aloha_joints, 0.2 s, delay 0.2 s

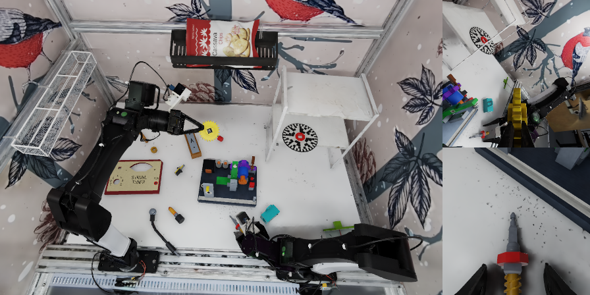R joints 81 65 8 6 30 30, 119 -90 15, 57 45 -69, 63 -78 1, 57. L joints -13 93 95 -45 72 -16, 325 62 364, 1 -97 -23, -53 -20 83, 8. Camera -108 -19 932, 54 2 -84, 4 -100 0
[-0.229, 1.628, 1.666, -0.789, 1.257, -0.273, 0.08, 1.413, 1.127, 0.141, 0.100, 0.531, 0.530, 0.60]

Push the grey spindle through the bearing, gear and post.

[-0.229, 1.628, 1.666, -0.789, 1.257, -0.273, 0.00, 1.391, 1.142, 0.142, 0.147, 0.509, 0.486, 0.42]
